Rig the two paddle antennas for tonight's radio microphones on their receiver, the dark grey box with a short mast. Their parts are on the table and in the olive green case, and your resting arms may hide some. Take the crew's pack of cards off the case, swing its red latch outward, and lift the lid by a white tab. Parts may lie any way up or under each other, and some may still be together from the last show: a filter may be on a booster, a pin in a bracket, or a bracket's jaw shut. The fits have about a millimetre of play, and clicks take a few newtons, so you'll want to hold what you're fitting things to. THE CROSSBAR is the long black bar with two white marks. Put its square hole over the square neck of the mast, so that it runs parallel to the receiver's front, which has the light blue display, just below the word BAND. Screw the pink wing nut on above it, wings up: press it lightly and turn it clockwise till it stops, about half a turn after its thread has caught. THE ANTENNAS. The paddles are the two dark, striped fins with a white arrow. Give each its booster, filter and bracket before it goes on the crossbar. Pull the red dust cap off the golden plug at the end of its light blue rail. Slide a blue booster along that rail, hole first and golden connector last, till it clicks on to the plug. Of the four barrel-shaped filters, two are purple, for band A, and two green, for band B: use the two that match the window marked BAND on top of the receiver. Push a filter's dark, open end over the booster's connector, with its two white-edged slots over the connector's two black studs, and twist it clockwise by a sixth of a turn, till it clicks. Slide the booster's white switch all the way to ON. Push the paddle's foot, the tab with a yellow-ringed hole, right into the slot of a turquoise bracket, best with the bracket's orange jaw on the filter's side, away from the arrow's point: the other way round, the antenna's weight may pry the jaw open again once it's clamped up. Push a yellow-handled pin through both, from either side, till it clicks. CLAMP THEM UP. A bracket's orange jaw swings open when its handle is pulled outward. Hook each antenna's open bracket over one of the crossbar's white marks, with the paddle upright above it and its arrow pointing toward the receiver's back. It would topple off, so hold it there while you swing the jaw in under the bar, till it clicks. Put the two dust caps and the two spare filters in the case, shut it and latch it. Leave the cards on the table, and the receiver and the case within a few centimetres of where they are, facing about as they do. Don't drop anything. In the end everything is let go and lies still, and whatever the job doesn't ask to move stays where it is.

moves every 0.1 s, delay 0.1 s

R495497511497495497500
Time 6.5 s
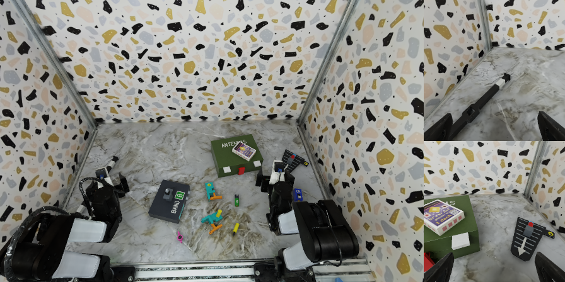C551 R566692371514520597599495487094 L395692362456521587590511543093

R490495521493490493500
R484486531491485490500
R482478534490481489500
R481477527488479489500
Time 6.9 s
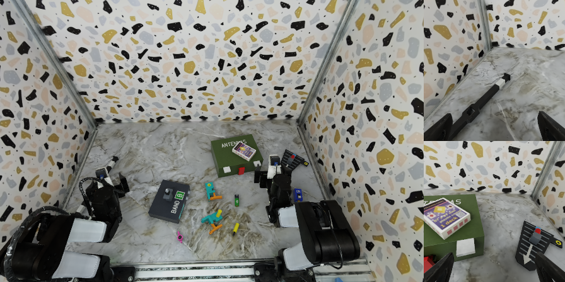C551 R563690377506525597599488497094 L395692362456521587590511543093

R480481521485477488500
R479485513483476489500
R480485509483476490500
R481489504482476491500
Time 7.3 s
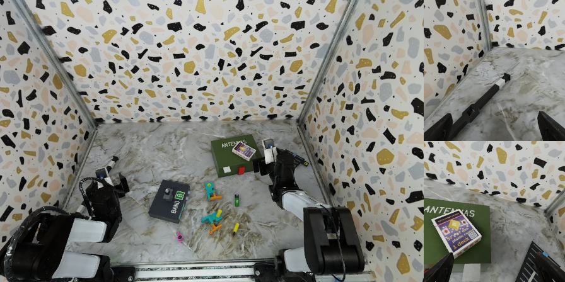C551 R558681386490535593596478518094 L395692362456521587590511543093

R481491501482475492500
R482497500481475494500
R483506500480475496500
R484520501478476498500
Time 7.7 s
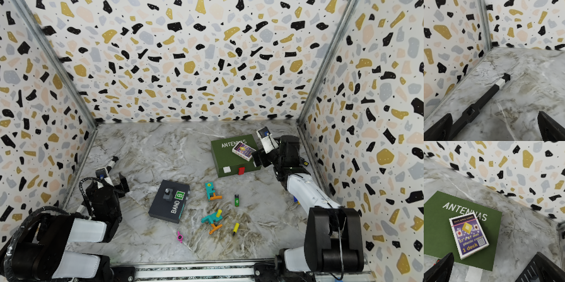C551 R553675390474548584587474542094 L395692362456521587590511543093

R485527501477476500500
R486528501478478502500
R487523499481480503500
R488518496484483504500
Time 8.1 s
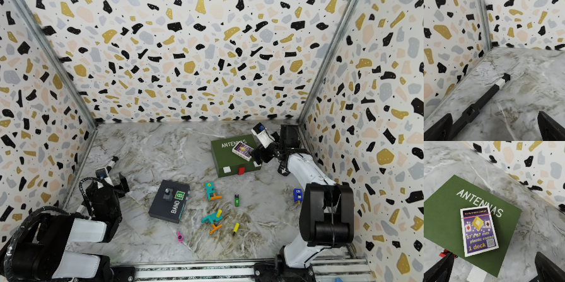C551 R550682394460564565576484563094 L395692362456521587590511543093

R489513495488486505500
R491509495491489505500
R492507496493491505500
R493505497494493505500
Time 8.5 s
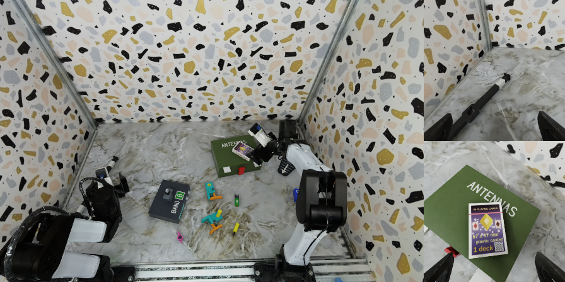C551 R548687394451570552568493573094 L395692362456521587590511543093

R493504499494493505500
R493505500494494505500
R495503499495495504500
R496501497496496504500
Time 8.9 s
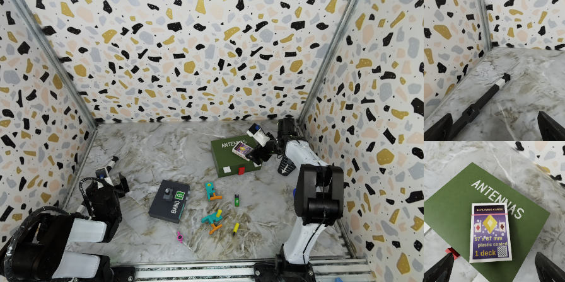C551 R547689395448571547564497577094 L395692362456521587590511543093

R497498496497497503500
R497497498498498503500
R498497498498498503500
R498498498498499503500
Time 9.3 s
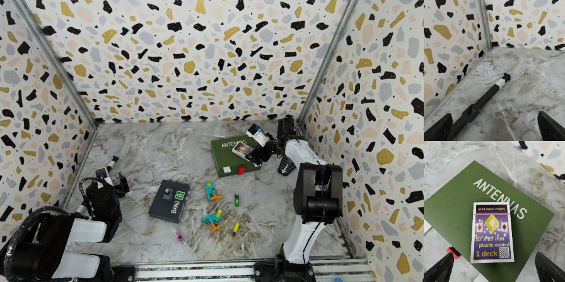C551 R546690395446571545563498578094 L395692362456521587590511543093

R498498498498499503500
R499499498
hold
hold
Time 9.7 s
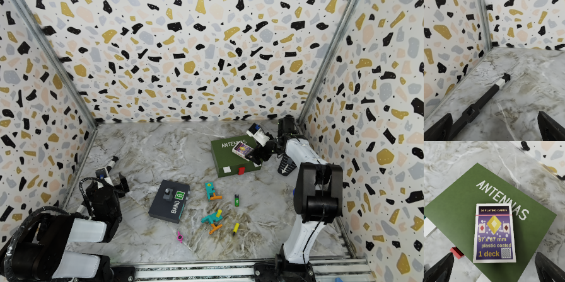C551 R546689395444571544562500578094 L395692362456521587590511543093

hold
hold
hold
R488503502499494497500
R477506503497488495500
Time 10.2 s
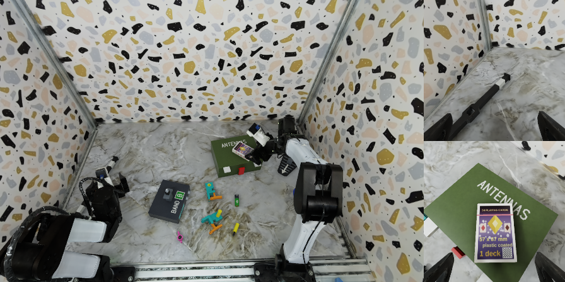C551 R546689395444571543562501579094 L395692362456521587590511543093

R466506504495481493500
R458506500494477492500
R459501495492475492500
R463497492490475492500
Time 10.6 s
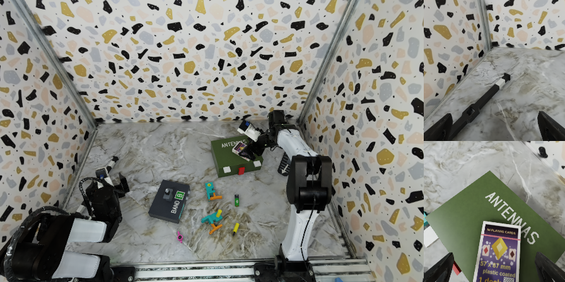C551 R536689399441574532547500588094 L395692362456521587590511543093

R469494489488475492500
R472494484486475491500
R476498476483475491500
R480503469483477491500
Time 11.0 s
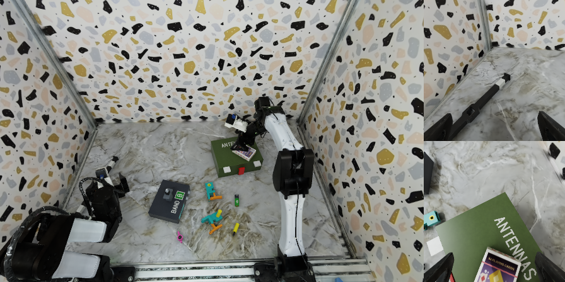C551 R525683404439578515524500597094 L395692362456521587590511543093

R490508466484484492500
R498511464485490493500
R503509469487495494500
R503507478491497495500
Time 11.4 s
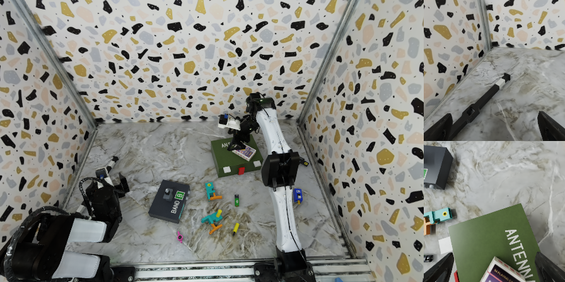C551 R521683401441580501509506599094 L395692362456521587590511543093

R503506484493498495500
R502506486494498495500
R502505487494499496500
R501504487494499497500
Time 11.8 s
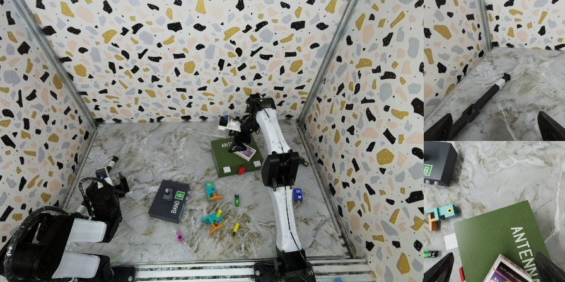C551 R522684400443582499508507599094 L395692362456521587590511543093

R500503488494499498500
R501502488494500499500
R501501489494500499500
R501500489494500499500
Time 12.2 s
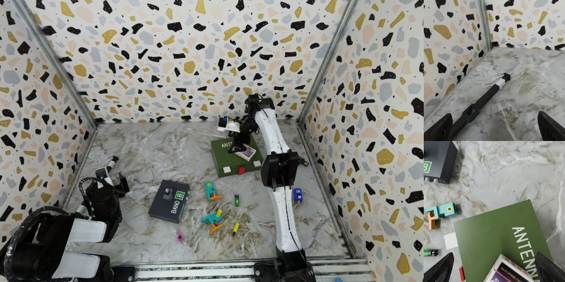C551 R521685399444583498507508599094 L395692362456521587590511543093

R501497491496500500500
R501497491496500500500
R501497491496500500500
R501497491496500500500
R501497491496500500500
R501497491496500500500
R501497491496500500500
R501498491495500500500
R501499490495500500500
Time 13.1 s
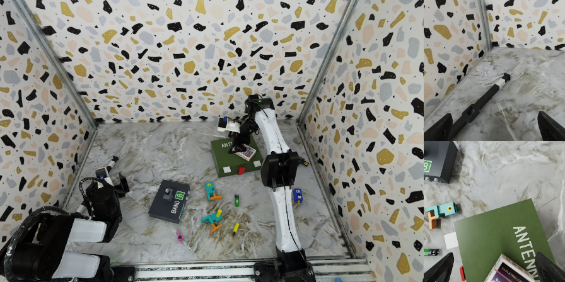C551 R521685399444583498507508599094 L395692362456521587590511543093

R501499490495500500500
R501500489494500500500
R501500489494500500500
R509498490494506496500
R516495490493512492500
R524492490493518489500
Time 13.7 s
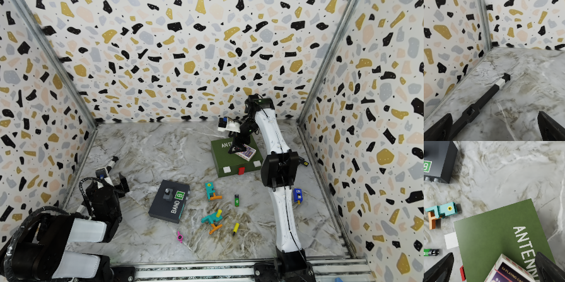C551 R522686398445583497509510599094 L395692362456521587590511543093

R528486494497521486500
R531485499500522485500
R533487507503523485500
R535491512504524485500
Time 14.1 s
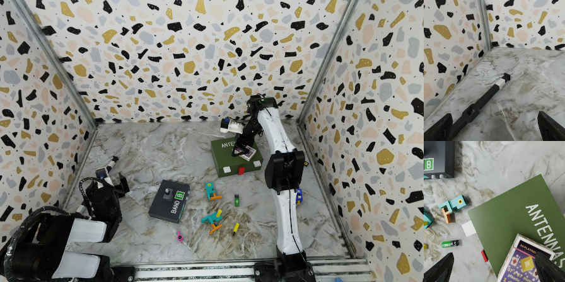C551 R527682392455589496525517595094 L395692362456521587590511543093

R536494515505525485500
R535495517506525484500
R532494519508524485500
R525495522510518488500
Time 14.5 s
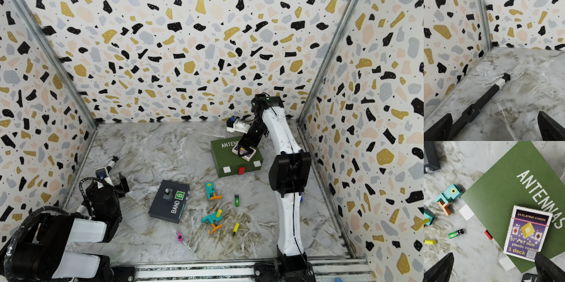C551 R536681389468595498546518587094 L395692362456521587590511543093

R518501524511514491500
R513505527512510494500
R510507529513508495500
R508505534516506496500
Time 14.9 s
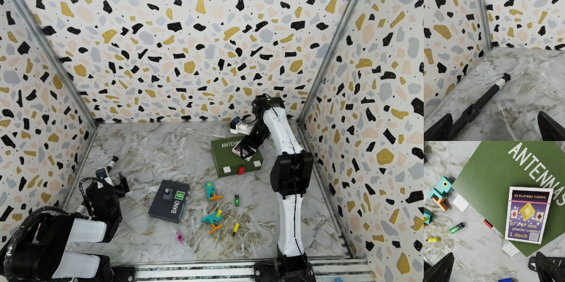C551 R540682387476597496557518580094 L395692362456521587590511543093

R506503537518506497500
R505502538519505497500
R505502538519505497500
R504500538519504498500
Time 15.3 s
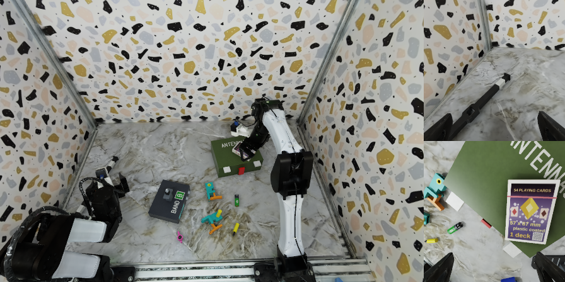C551 R541686386478597495560518578094 L395692362456521587590511543093

R503497538519503498500
R502495537519503499500
R502494537519502499500
R502494536519502499500
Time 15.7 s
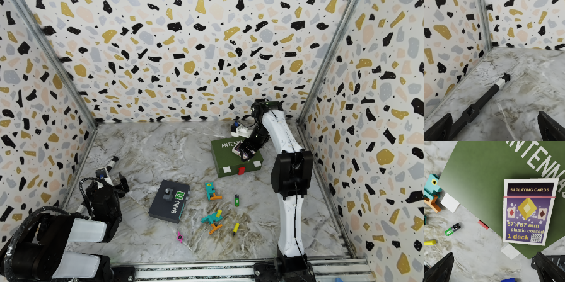C551 R541687387479598496561517577094 L395692362456521587590511543093

R502494535518502499500
R502494534517502499500
R501495532516501500500
R500497529514501500500
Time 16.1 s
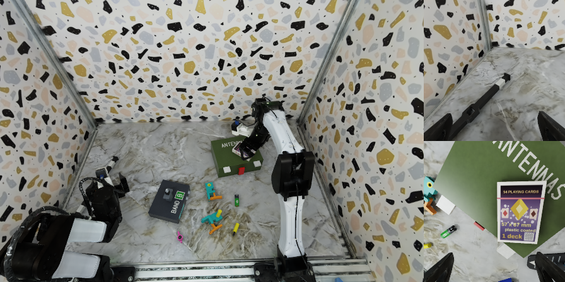C551 R542686389480598501562512577094 L395692362456521587590511543093

R499498525511500501500
R499498522510500501500
R499498517508500501500
R499498513506500501500
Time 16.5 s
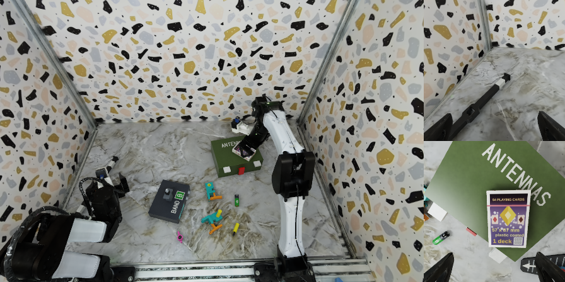C551 R542686393480598508563506578094 L395692362456521587590511543093

R500499508503500500500
R500500503
hold
hold
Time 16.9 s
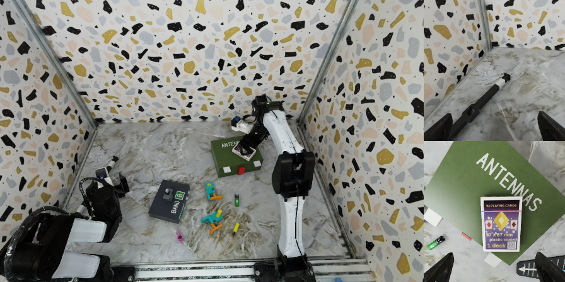C551 R542685395480597511563504578094 L395692362456521587590511543093

R499508509502500500495
R498514517503499500495
R497515517503499500495
R497523513
R496529510
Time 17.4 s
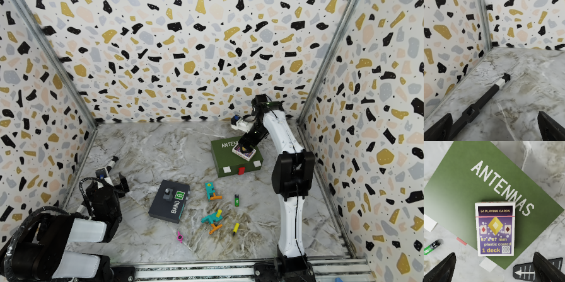C551 R541686398480597516563501578088 L395692362456521587590511543093

R496529506
R496532503
R495531502
R495530502497499500500
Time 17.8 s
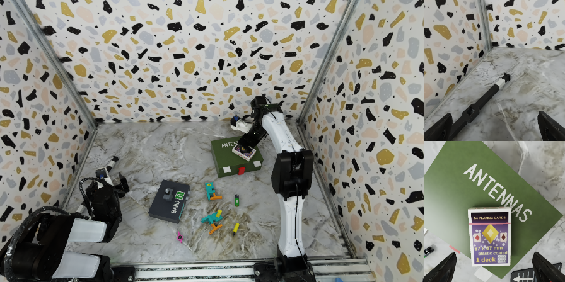C551 R541689400480596518563499578088 L395692362456521587590511543093

R495529500497500500500
R495528499497500500500
R494525498497500500500
R495522498
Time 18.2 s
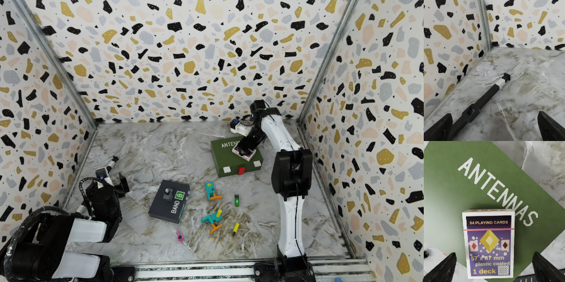C551 R541694400480596517563500578088 L395692362456521587590511543093

R495517499
R496514498
R496510499
R496510498
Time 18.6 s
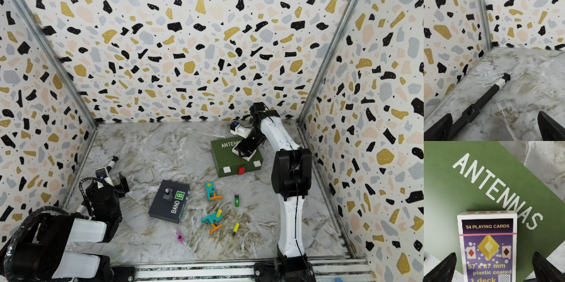C551 R541696401480596517563500577088 L395692362456521587590511543093

R496510497
R496510496497499500495
R496510497497499500495
R496508497498499500492
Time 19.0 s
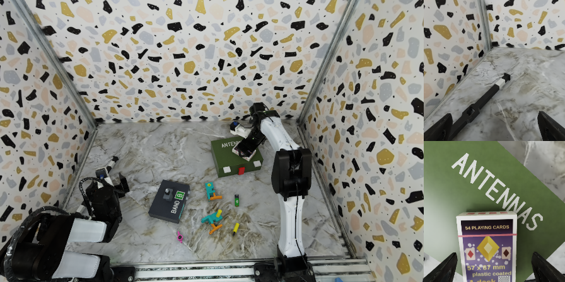C551 R541697401480596517563500577085 L395692362456521587590511543093

R497508498498499500492
R498507498498499500492
R499505500499500500492
R500503500499500500492
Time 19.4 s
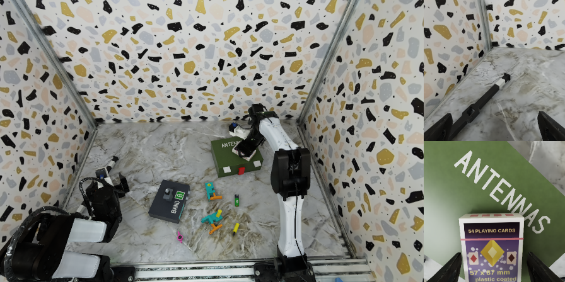C551 R540698400480597515563501578074 L395692362456521587590511543093

R500500500500500500492
R500499500500500500492
R500499501500500500492
R500499500500500500492
